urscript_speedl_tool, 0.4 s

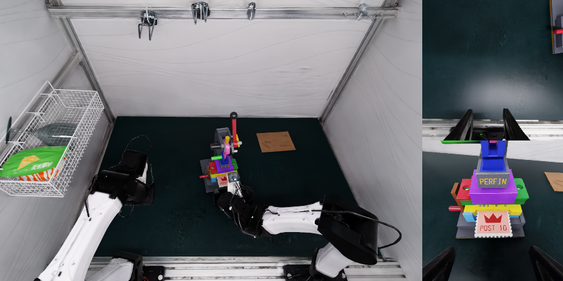R 77 790 406, -17 50 85, 98 0 19, 93. L -219 697 333, 0 94 34, 100 0 2, 40. Camera 877, 1 77 64, 100 -1 0

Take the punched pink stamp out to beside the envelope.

speedl(in_tool([0.001, 0.000, 0.037, 0.02, 0.02, 0.00]), a=5) # right
rq_move(0) # right
speedl(in_tool([0.000, 0.000, 0.000, 0.00, 0.00, 0.00]), a=5) # left
rq_move(146) # left
